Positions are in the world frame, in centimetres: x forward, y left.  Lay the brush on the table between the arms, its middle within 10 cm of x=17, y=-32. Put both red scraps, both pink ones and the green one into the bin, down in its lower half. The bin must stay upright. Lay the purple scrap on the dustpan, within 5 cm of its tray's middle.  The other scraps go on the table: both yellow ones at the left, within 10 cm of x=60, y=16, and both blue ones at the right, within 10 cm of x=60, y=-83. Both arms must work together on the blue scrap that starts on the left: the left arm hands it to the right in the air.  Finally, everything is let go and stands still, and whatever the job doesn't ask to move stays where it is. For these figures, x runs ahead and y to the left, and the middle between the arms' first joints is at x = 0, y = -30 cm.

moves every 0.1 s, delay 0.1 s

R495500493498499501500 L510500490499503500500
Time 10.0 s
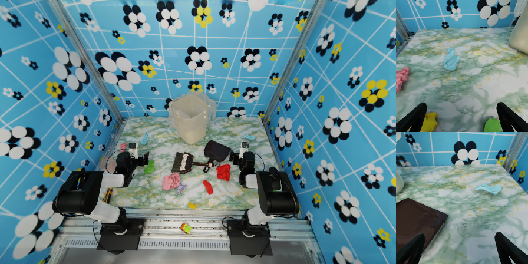C550 R565696381507538592600500492094 L411698382504544590600500495093

R489501485496498502500 L520499481498507501500
R485500479491497503500 L535498466494514504491
R483496478488498505500 L544493459492520507491
R484498477484499505500 L548495454489525510489
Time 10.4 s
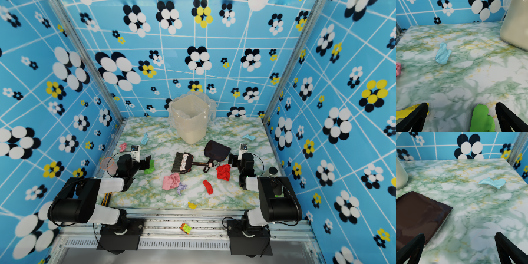C550 R562697377505543590600501494094 L418697376511547588599501487088

R483503476480500506500 L548504450484529512494
R483503475477501505500 L549514444479532515491
R484503473475502505500 L551516441478535516493
R484504469473502503500 L552508442480538516490
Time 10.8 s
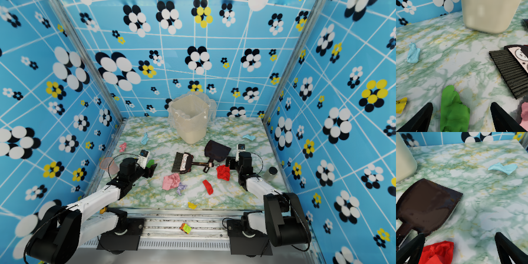C550 R556696370499558581600506497094 L433695362529558576591508459076

R484505465471502502500 L550504443482539516494
R482506459469502500500 L547502443484539516491
R482504456467502498500 L546501443485540515494
R481503452466502495500 L543501444487540514491
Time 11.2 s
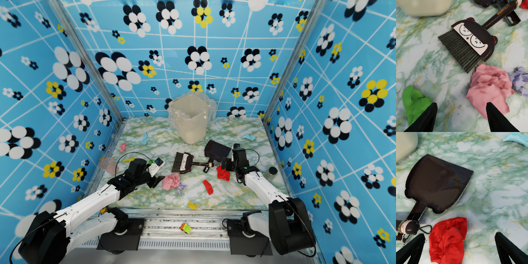C550 R548697362496577563600508497094 L450696346545574551566511426064

R482505449465502493500 L542501446487540514494
R486507451471500492500 L542500446488540514491
R491506454478498492500 L542498446488540513494
R499503467486499493500 L543496445490540511491
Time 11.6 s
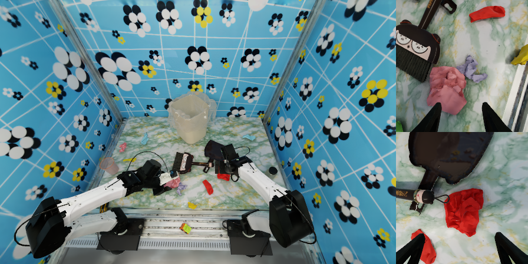C550 R539697350497592539600504498094 L465696330548585521529507405054

R503499481492501495500 L542496444491539511494
R505495493497502497500 L535496451493532508494
R505493498499502497500 L527496460495525505500
R504493499 L513497475496515503500
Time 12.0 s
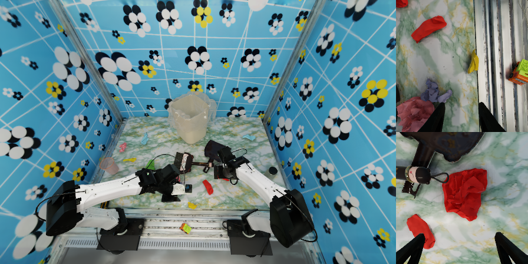C550 R538699344499595530600501499094 L479696315543590498492502400045

R503493500 L505497486497509502500
R502494500 L501496493497505501500
R502497499 L501495494498503500500
R501499499 L501495494498503500500
